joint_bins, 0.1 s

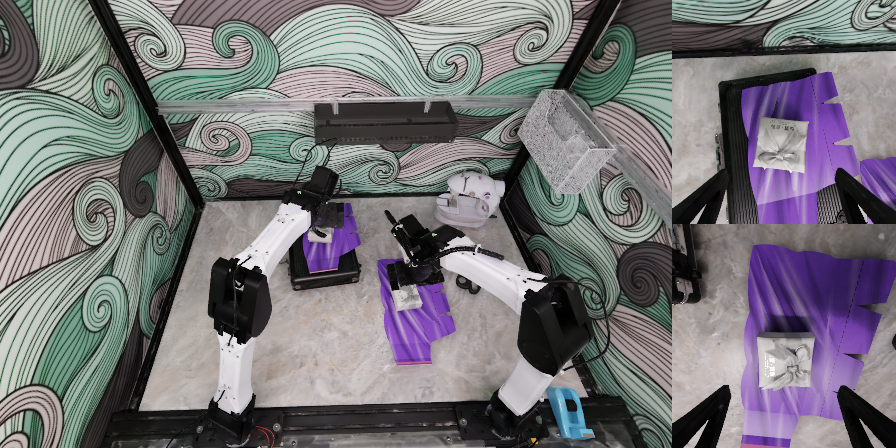R joints 30 101 79 -58 4 22, 320 -129 106, 20 3 -98, 14 -99 0, 91. L joints -25 119 112 -50 -12 -19, 493 113 180, 57 -3 -82, -5 -100 0, 92. Camera -116 75 884, 64 -1 -77, -2 -100 -1

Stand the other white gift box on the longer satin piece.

128 128 127 129 128 128 250 128 128 128 128 128 128 252
